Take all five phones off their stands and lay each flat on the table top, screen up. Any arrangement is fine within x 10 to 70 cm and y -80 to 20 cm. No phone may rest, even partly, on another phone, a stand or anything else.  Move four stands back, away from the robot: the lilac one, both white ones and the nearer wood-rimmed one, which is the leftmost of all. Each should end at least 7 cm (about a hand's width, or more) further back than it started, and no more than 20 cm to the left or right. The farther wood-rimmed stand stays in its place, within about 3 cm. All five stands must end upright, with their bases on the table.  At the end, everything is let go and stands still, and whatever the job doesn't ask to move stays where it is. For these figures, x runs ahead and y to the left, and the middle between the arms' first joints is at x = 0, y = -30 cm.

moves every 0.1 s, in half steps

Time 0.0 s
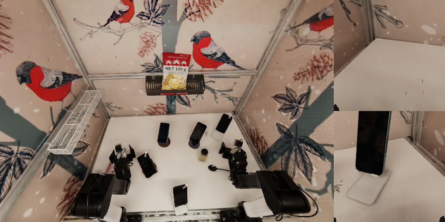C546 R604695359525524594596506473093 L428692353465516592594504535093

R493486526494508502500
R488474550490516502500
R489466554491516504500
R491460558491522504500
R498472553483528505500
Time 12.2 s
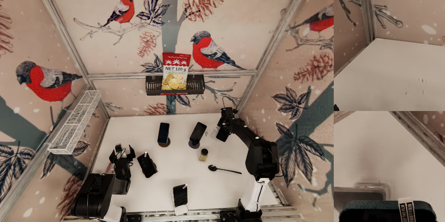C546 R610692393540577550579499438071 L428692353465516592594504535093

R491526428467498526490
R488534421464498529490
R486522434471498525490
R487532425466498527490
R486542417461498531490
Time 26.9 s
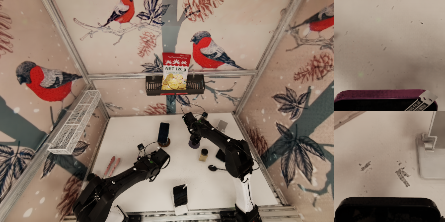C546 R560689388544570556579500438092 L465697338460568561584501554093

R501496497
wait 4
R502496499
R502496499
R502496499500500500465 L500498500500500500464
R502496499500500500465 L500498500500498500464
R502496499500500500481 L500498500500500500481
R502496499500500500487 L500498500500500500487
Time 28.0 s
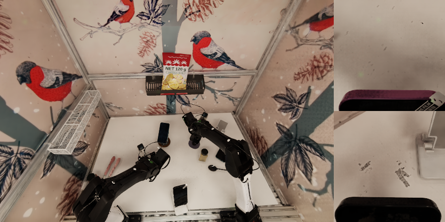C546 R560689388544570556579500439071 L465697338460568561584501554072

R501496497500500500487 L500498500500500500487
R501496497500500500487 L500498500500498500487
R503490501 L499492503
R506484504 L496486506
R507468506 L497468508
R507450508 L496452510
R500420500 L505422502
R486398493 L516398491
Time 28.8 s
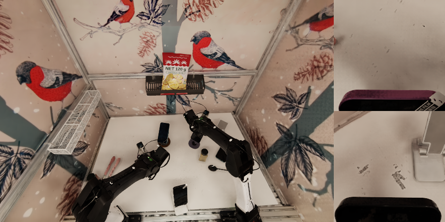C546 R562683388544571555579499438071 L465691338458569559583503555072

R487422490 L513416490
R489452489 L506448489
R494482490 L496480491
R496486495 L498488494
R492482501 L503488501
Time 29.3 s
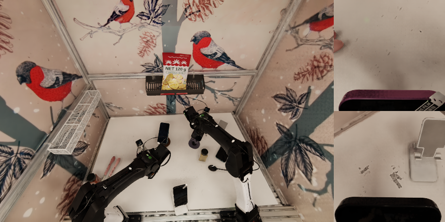C546 R561678386544571554579497439071 L465685336459570559583503555072

R491482504507502501490 L504486505
R493482505507502501490 L505486507506500500490
R498490505 L505486507506500500490
R503496503 L502488506506500500490
R505498502 L500490506
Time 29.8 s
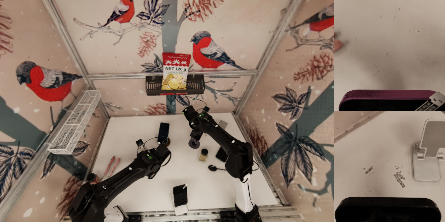C546 R560676387543571556579500439071 L466684336459569559584502555072

R503498503 L498492505
R503498503 L500494504
L500494504
L501496502
R503504501
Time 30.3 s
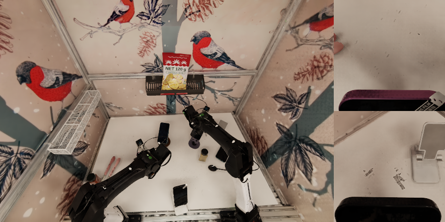C546 R560675387544570556579500438071 L466683336458568560583502555072

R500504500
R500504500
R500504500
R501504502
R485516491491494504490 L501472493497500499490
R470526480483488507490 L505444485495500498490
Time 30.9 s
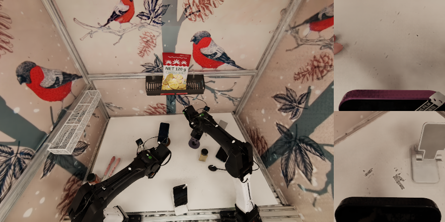C546 R560675387544570556579499438071 L466681337459568561583501555072

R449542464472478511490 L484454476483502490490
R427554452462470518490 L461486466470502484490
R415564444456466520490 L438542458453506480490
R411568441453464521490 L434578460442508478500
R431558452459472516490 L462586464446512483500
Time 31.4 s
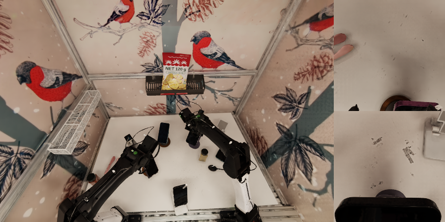C546 R549681380532582548586496450071 L456674336465577554580495559059

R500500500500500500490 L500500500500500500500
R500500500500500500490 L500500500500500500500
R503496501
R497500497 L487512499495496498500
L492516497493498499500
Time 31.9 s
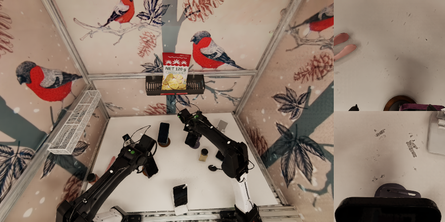C546 R548682379531583547587495451071 L455673336465577554581495559059

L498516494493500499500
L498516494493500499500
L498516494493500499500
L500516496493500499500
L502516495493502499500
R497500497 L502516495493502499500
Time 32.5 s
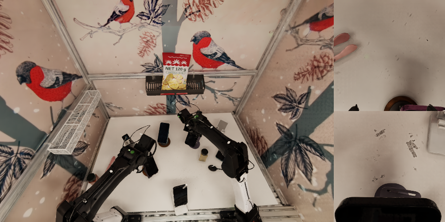C546 R548682379531583547587495451071 L455673336465577553580495560059

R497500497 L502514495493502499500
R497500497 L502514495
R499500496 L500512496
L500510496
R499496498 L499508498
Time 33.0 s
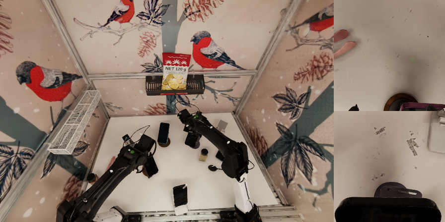C546 R548684379531583546587495452071 L455675336467579552580495559059

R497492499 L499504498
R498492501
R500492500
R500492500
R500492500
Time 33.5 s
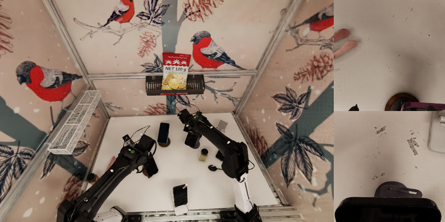C546 R548683379530583546587495452071 L455675335466579551581496559059

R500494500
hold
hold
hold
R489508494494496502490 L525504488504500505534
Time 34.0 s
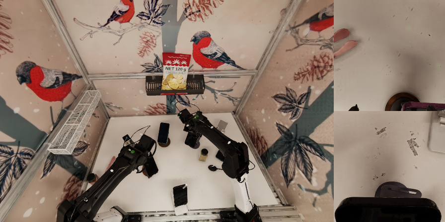C546 R548683379530583546587496452071 L455675335466579551581496559066

R477516486487490505490 L552510473507502508534
R476518484487490505490 L553510472510502509519
R468524474481486506490 L554510468513498510500
R459532469475482508490 L549506467515494511500
R453536465473480507490 L549504467516492513500
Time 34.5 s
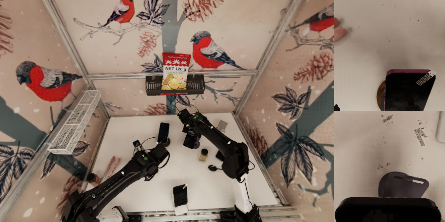C546 R544684376523588542590498457071 L468679329466576555584499554092

R442548459467476509490 L553504466516494513500
R435564451461472509490 L549498467518492512500
R429582442452468511490 L542488475519492510500
R425594437448466510490 L536482481520492507500
R430604440449468508490 L516478491517492504500
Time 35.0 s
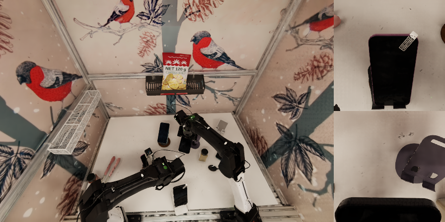C546 R533689369508595529596501471071 L479683322461571559585502553092

R436610442452470509490 L502478499514494503500
R449602447459476506490 L495476504512496502500
R461608457467480503490 L495478504510498503500
R472612464472486500490 L497478503508498503500
R477616470476488499490 L497480503508498503500
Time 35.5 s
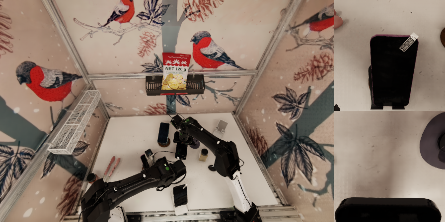C546 R526701364501599515598502481071 L479682322459569560583501555092

R482612477480490497490 L499482503507500501500
R484600483484492498490 L501488502
R487588484487494499490 L500494500
R491580482486494497490
R493570481486494497490
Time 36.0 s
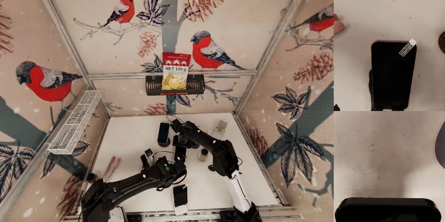C546 R524709364499599513599503483071 L479680322459567562583501555092

R494568481485496495490
R495570478485496495490
R497574477484496493490
R499574477484496493490
R499572477484496493490
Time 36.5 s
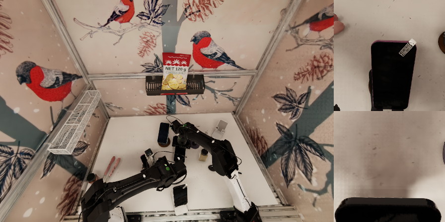C546 R524712364498599514599504483071 L479680322459567562583501555092

R501570476484496493490
R501564476484496493490
R500562474484496493490
R500558474484496493490
R502558473484496493490
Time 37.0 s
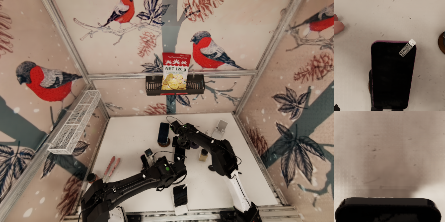C546 R524714364498599514599504483071 L479680322459567562583500555092

R502556473484496493490
R502556473484496493490
R501548476484496493490
R501532482490496496490
R500512489
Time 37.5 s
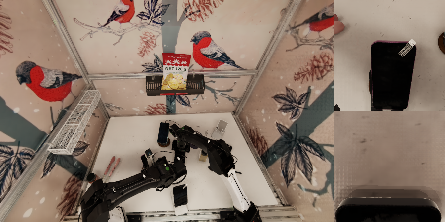C546 R524721361501600507599500485071 L479680322459567562583500555092

R502494495
R501492497
R501494497
R501494497
R500494500
R500494500
R500494500
R500494500
R500494500
R500494500
R500494500500502500522
R500494500500502500522
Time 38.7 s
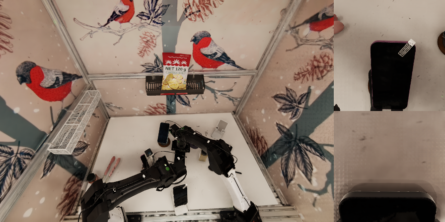C546 R524722361501600507599500485083 L479680322459567562583500555092

R501494502500502500516
R498494505
R498494505
R499494507
R497490508
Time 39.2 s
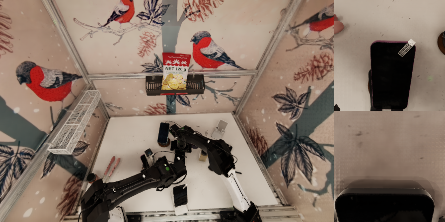C546 R524721360501600506599500485091 L479680322459567562583500555092

R497486508
R498476505
R501470502
R504450500502502499500
R504432500504502500500
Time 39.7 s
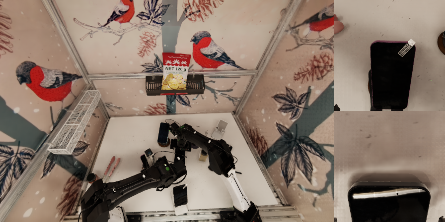C546 R523717361501600506599500485091 L479680322459567562583500555092

R516418502513510495500
R526410505522516491500
R536420509531524485500
R545436514537530481500
R552454518539534478500
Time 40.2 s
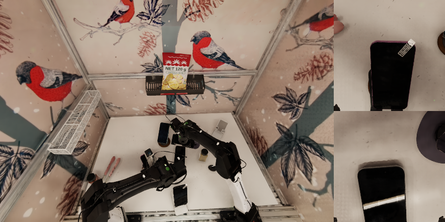C546 R527700361506598520597499476091 L479680322459567562583500555092

R554466521540536477500
R552466528545538478500
R551460531547538479500
R551454531550538480500
R552450533550538480500
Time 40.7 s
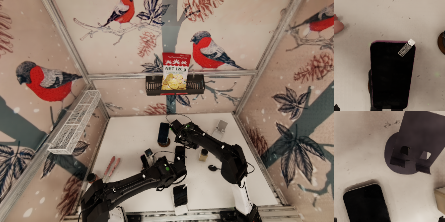C546 R535693363523590538590495457091 L479680322459567562583500555092

R553452530550536480500
R551454529547536479500
R546460524544532480500
R541462522538528482500
R537468517532524483500
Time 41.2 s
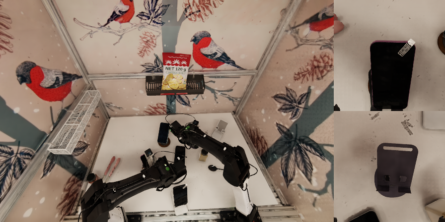C546 R541686366538577551581499442091 L479680322459567562583500555092

R534472514526520485500
R528480510521514487500
R521486509515510490500
R516488508511506491500
R516492507510504492500
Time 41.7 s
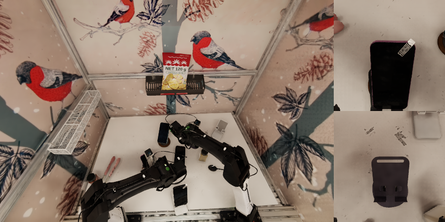C546 R543684367542573554578501437091 L479680322459567562583500555092

R513492506510504492500
R513492506510504492500
R510494504508504493500
R506496504505502496500
R503498503
